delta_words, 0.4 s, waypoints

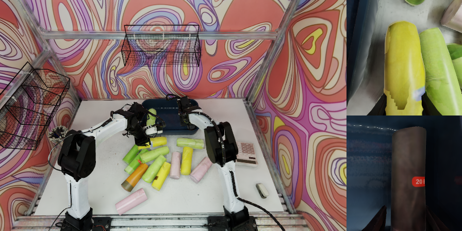R 96 846 650, 14 85 50, 99 -16 -1, 51. L -134 813 491, 35 93 5, 25 -4 -97, 38. Camera 885, 0 77 63, 100 0 0

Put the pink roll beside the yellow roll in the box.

R right 1 up 85 near 117 cw 14 tipleft 6 open 13 L left 4 up 102 away 28 tipaway 2 ccw 35 tipleft 1 close 38
